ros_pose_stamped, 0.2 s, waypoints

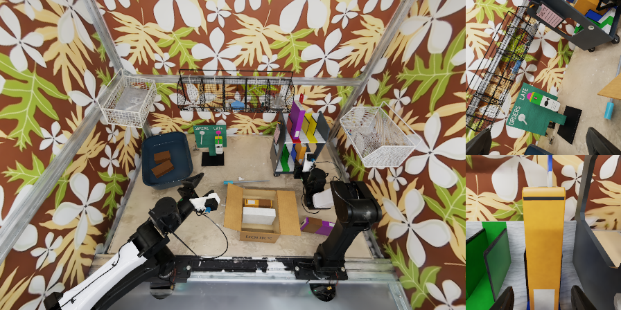R 455 -297 117, 99 2 -16, 2 -100 0, 48. L 223 142 278, 84 -53 -9, -34 -39 -85, 80. Camera -130 44 880, 63 0 -77, 1 -100 1
right_pose: {position: {x: 0.4553, y: -0.2974, z: 0.1174}, orientation: {x: -0.762, y: -0.007, z: -0.647, w: 0.009}}
right_gripper: {position: 0.0481}
left_pose: {position: {x: 0.2234, y: 0.1418, z: 0.2781}, orientation: {x: -0.516, y: 0.529, z: -0.655, w: 0.155}}
left_gripper: {position: 0.0805}

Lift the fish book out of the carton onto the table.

right_pose: {position: {x: 0.3921, y: -0.2942, z: 0.1290}, orientation: {x: -0.791, y: -0.035, z: -0.611, w: 0.014}}
right_gripper: {position: 0.0493}
left_pose: {position: {x: 0.2235, y: 0.1418, z: 0.2789}, orientation: {x: -0.515, y: 0.528, z: -0.657, w: 0.155}}
left_gripper: {position: 0.0808}
